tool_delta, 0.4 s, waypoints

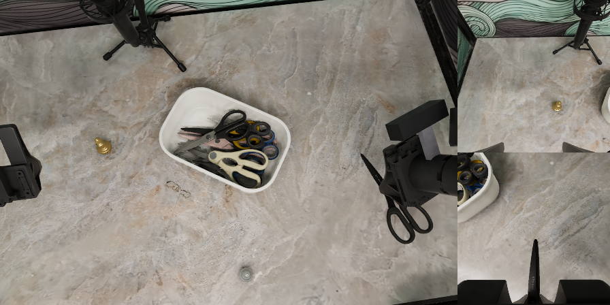R 283 638 156, -34 87 36, 86 13 49, 13. L -320 520 154, -11 67 73, 99 1 14, 74. Camera 735, 0 94 33, 100 0 0

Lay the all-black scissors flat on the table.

R457546484494506512487 L500500500500500500500
